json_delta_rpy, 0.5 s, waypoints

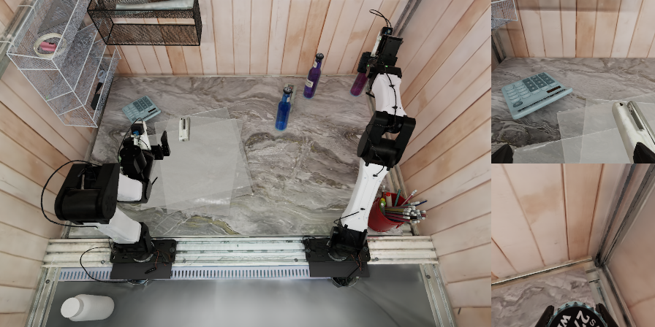R 637 -479 195, 82 -23 -52, -26 -97 1, 30. L 375 311 108, 98 2 -20, 2 -100 0, 95. Camera -165 -12 924, 46 -1 -89, -1 -100 0

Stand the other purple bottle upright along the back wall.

{"right": {"position": {"x": 0.6, "y": -0.5, "z": -25.6}, "rotation": {"roll": 0.8, "pitch": 2.2, "yaw": -0.4}, "grip": 0.00}, "left": {"position": {"x": 0.0, "y": 0.0, "z": 0.1}}}
